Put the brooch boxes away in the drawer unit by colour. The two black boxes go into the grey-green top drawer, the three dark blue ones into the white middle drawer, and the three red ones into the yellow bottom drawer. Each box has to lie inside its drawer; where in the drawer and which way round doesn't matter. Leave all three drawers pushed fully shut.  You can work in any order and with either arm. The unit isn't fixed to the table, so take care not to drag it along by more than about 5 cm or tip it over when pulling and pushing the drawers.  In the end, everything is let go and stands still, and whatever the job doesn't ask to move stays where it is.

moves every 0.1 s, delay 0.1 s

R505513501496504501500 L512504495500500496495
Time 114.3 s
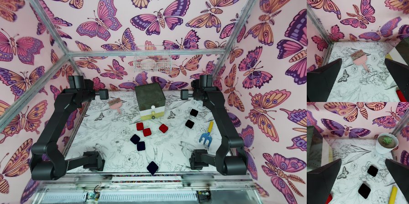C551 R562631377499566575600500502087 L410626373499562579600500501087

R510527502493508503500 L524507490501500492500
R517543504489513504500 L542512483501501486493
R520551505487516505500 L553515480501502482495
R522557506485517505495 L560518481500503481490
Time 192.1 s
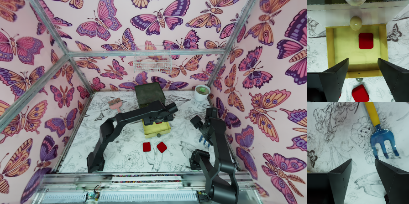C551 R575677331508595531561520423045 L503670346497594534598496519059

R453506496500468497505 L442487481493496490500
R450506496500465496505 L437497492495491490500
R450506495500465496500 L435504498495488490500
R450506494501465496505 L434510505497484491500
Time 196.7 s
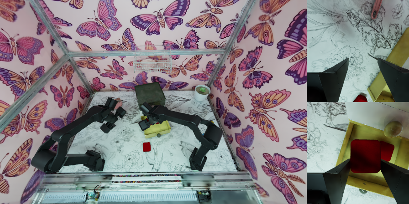C551 R493677349482592533585498552051 L436676348511595530563470571059

R498501502
hold
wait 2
R499513500
R498525499
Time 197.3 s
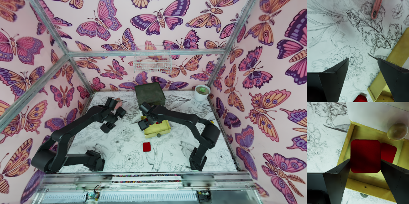C551 R492678350481592533585498553051 L436676348511595530563470571059

R499535499
R500538499
R500530500
R500522500
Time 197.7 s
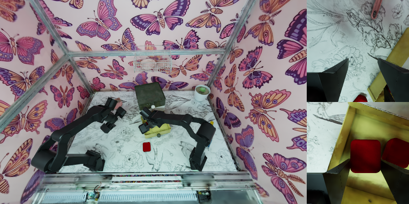C551 R492693349481593533585498553051 L436676348511595530563470571059

R501510501500500501514
R502504501500500500511
R502501501500500500510
hold
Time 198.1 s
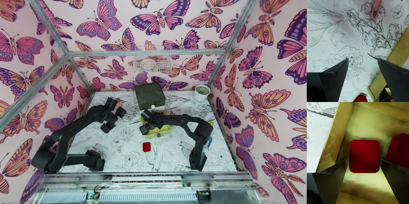C551 R493696349481593533585499553060 L436676348511595530563470571059

hold
hold
hold
hold
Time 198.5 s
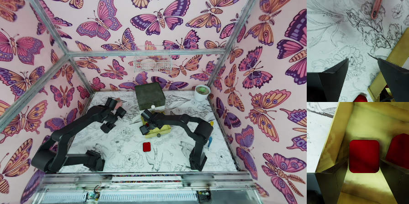C551 R493696349481592533585499553060 L436676348511595530563470571059

hold
R500489500
R500477500
R500463499
R499455498500501500500
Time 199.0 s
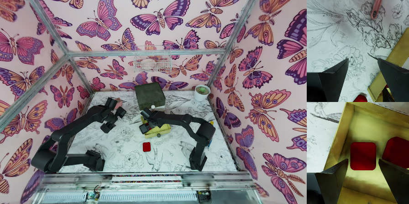C551 R493688349481592533585499553060 L436676348511595530563470571059

R499460484497508500500
R499469472495515499500
R496486454494520499508
R493496445495522499508
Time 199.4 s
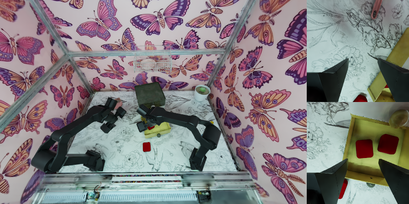C551 R492675339488594531593499538064 L436676348511595530563470571059

R490509442497519498507
R489515446499516498500
R490517456501510499500
R492515464501508500500
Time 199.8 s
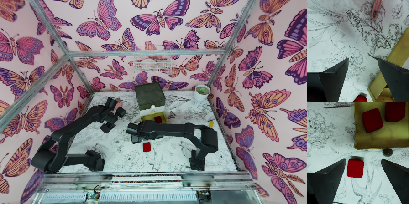C551 R488679317497595532599498516070 L436676348511595530563470571059

R495512476501505499500
R495508483501503500500
R498505492
R499502497
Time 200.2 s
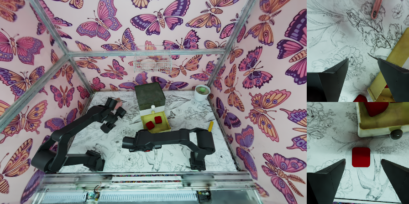C551 R486683310498594533599498511070 L436676348511595530563470571059

hold
hold
hold
R500512500
R500525500
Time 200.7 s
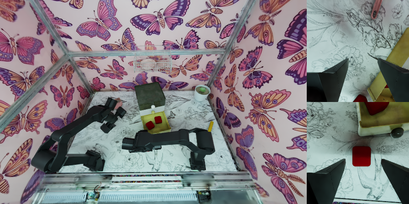C551 R486683310498594533599498511070 L436676348511595530563470571059

R501534500
R501534500
R501525500
R500515500
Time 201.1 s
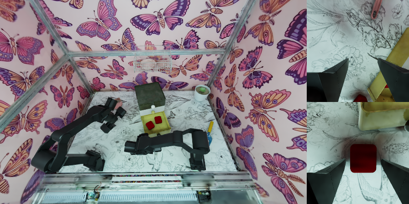C551 R486697310498594534599498511070 L436676348511595530563470571059

R500506500501500500460
R501503500500500499460
R501501500500500499460
R500500501500500500460
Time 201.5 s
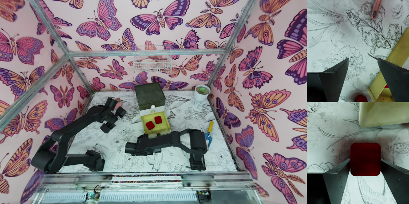C551 R486698310499594534599497511051 L436676348511595530563470571059

R500501500500500500460
R501501500500500500460
hold
hold
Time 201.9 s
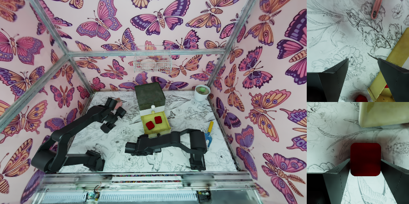C551 R486698310499594534599498511051 L436676348511595530563470571059

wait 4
R500487500
R500472500
R505454509499497500490
R511444518499495500490
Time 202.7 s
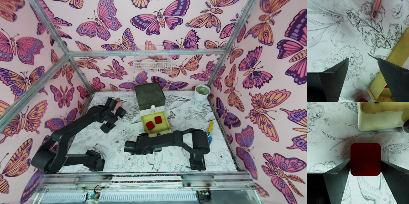C551 R488689311500594533599496512051 L436676348511595530563470571059

R521452534499493501490
R529465545498492501490
R534484552499493501490
R533495554501494501490
